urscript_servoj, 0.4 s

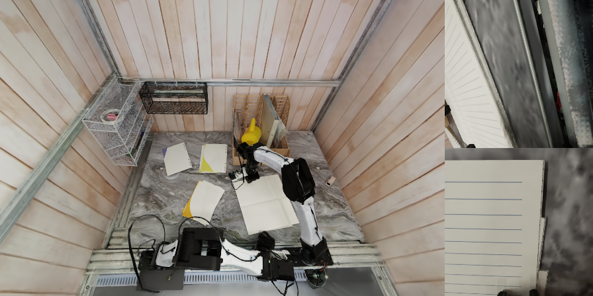R joints 29 130 104 -67 -2 -73, 365 -93 17, -9 1 -100, 97 21 -8, 17. L joints -97 122 76 -31 -46 20, 68 -125 24, 70 -25 -67, -62 25 -74, 56. Camera -113 68 884, 63 -2 -77, -2 -100 1
servoj([0.5085, 2.2740, 1.8083, -1.1675, -0.0383, -1.2775]) # right
rq_move(209) # right
servoj([-1.6925, 2.1210, 1.3329, -0.5456, -0.8058, 0.3524]) # left
rq_move(101) # left

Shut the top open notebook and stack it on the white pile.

servoj([0.5516, 2.1799, 1.6241, -1.1675, -0.0370, -1.2314]) # right
rq_move(211) # right
rq_move(100) # left
